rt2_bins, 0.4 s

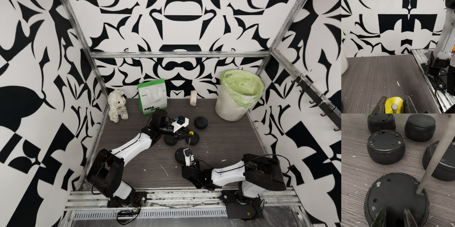R 201 -13 57, 84 27 -48, 32 -95 2, 22. L 245 -28 266, -13 -98 -14, -99 13 0, 22. Camera -129 98 898, 63 -3 -78, -2 -100 2

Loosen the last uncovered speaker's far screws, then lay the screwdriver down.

0 128 128 128 128 128 128 196 129 129 122 134 130 186 255
